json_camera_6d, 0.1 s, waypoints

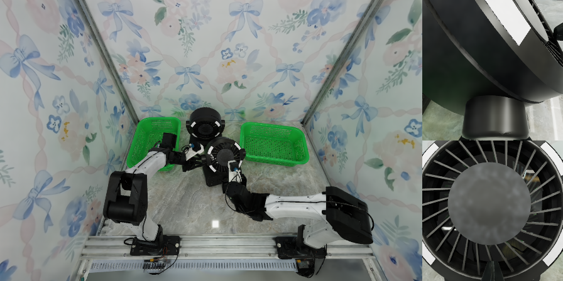R 80 141 790, -20 -54 82, 98 -16 13, 0. L -48 101 846, 85 18 49, 19 77 -61, 35. Camera 882, 0 -63 -78
{"right": {"position": [0.080, 0.141, 0.790], "rotation": [-0.060, -0.826, -0.560, 0.979, -0.159, 0.130], "gripper": 0.000}, "left": {"position": [-0.048, 0.101, 0.846], "rotation": [0.490, -0.614, -0.619, 0.191, 0.768, -0.611], "gripper": 0.035}}

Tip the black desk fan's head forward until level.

{"right": {"position": [0.075, 0.154, 0.828], "rotation": [-0.032, -0.774, -0.633, 0.983, -0.139, 0.121], "gripper": 0.000}, "left": {"position": [-0.048, 0.102, 0.845], "rotation": [0.501, -0.611, -0.614, 0.185, 0.768, -0.613], "gripper": 0.000}}
